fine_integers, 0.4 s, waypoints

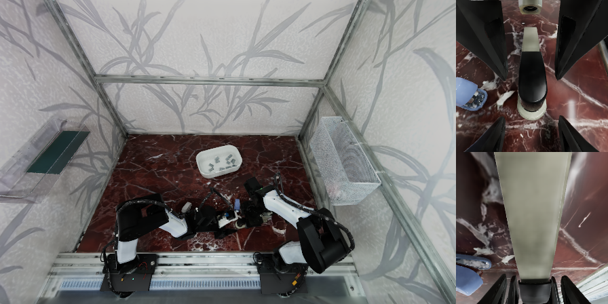R 168 -168 43, -7 28 -96, -98 -21 1, 55. L 156 -110 21, 18 -84 -51, -98 -21 1, 57. Camera -130 -64 901, 63 -2 -78, -1 -100 3
16793,-16809,4310,-22937,18523,3485,5541,15551,-10976,2123,17864,-14284,10084,5692

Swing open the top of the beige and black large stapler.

16773,-17022,4192,-22985,18485,3488,5552,16064,-13048,505,18032,-14172,10147,5600
